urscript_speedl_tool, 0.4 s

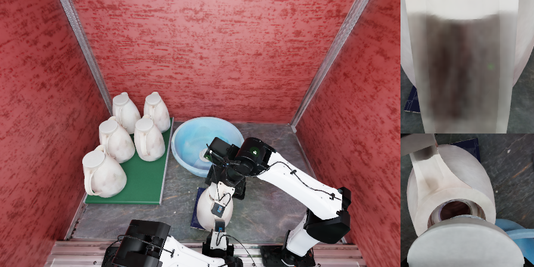R 89 601 287, -19 98 10, -91 -22 34, 77. L 83 754 185, 5 56 83, 100 0 -6, 23. Camera 867, 2 74 67, 100 -3 0

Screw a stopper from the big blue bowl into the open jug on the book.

speedl(in_tool([-0.001, -0.001, 0.033, 0.10, 0.03, 0.02]), a=5) # right
rq_move(152) # right
speedl(in_tool([0.000, 0.000, 0.000, 0.00, 0.00, 0.00]), a=5) # left
rq_move(255) # left
